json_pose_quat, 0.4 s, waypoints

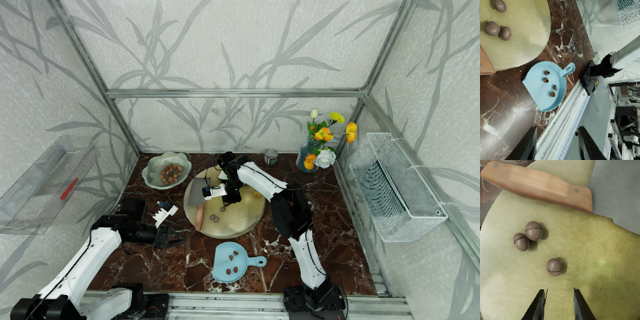R 350 1 105, -6 34 -94, 98 20 2, 30. L 169 146 177, 2 -86 -51, -46 -46 76, 41. Camera -112 -62 888, 67 -1 -75, -3 -100 -2
{"right": {"position": [0.350, 0.001, 0.105], "rotation": [0.131, -0.621, -0.764, -0.117], "gripper": 0.030}, "left": {"position": [0.169, 0.146, 0.177], "rotation": [0.477, 0.846, -0.202, 0.125], "gripper": 0.041}}

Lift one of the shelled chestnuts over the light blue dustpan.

{"right": {"position": [0.343, 0.003, 0.095], "rotation": [0.146, -0.618, -0.766, -0.101]}, "left": {"position": [0.168, 0.146, 0.177], "rotation": [0.474, 0.848, -0.204, 0.122]}}
